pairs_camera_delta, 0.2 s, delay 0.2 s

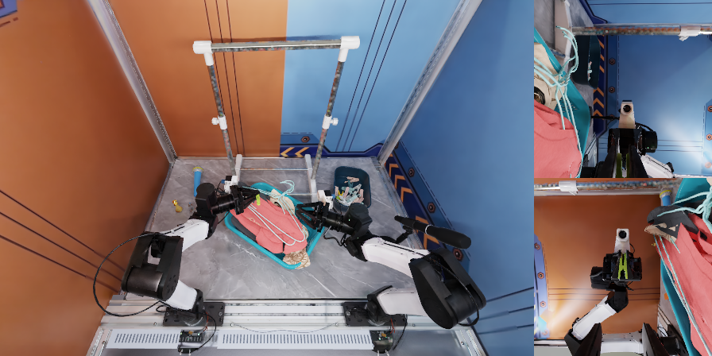R 116 113 765, -93 -27 24, 0 65 76, 35. L -41 59 810, 92 -27 29, 4 -66 -75, 11. Camera 878, 0 -64 -76

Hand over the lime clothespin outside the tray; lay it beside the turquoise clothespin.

R: position x=+24 y=+7 z=+2 rotation rx=-1.9 ry=+0.0 rz=-1.5 grip=+1 | L: position x=-88 y=+30 z=+1 rotation rx=+1.6 ry=-16.1 rz=+4.7 grip=-11
